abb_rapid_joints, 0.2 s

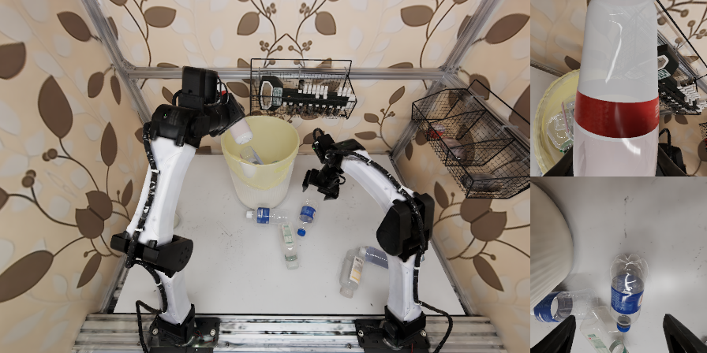R joints 22 124 118 -75 -7 41, 414 -116 129, 9 18 -98, -32 -93 -20, 78. L joints -17 112 147 -65 1 -43, 471 155 434, 82 -27 -50, 10 -80 59, 48. Camera -57 63 802, 63 1 -77, 1 -100 0
T_ROB_R: MoveAbsJ [21.6,124.1,117.7,-75.0,-7.3,41.3], vmax, fine, tool0;
T_ROB_R: g_MoveTo 77.8;
T_ROB_L: MoveAbsJ [-17.4,111.5,146.9,-65.3,0.9,-42.7], vmax, fine, tool0;
T_ROB_L: g_MoveTo 48.2;

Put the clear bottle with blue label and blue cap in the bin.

T_ROB_R: MoveAbsJ [22.1,126.5,117.8,-76.6,-5.4,44.8], vmax, fine, tool0;
T_ROB_R: g_MoveTo 79.0;
T_ROB_L: MoveAbsJ [-16.8,111.0,147.5,-61.9,2.0,-41.2], vmax, fine, tool0;
T_ROB_L: g_MoveTo 25.2;
